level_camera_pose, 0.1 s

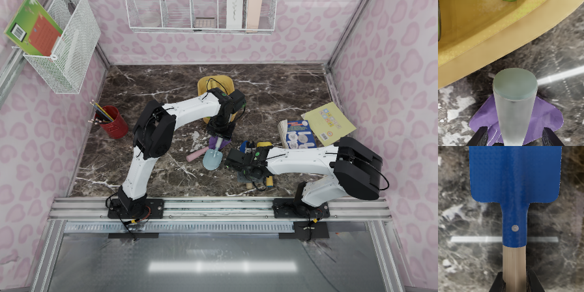R 110 852 308, -1 97 24, 100 1 0, 18. L 3 836 471, 0 100 2, 94 1 -35, 46. Camera 877, -1 89 46, 100 1 0
R528713327499597524600501500018 L501709368500600502594501465046

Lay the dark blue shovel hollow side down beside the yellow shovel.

R527714327499597523600501499000 L501713369501600501593500464046
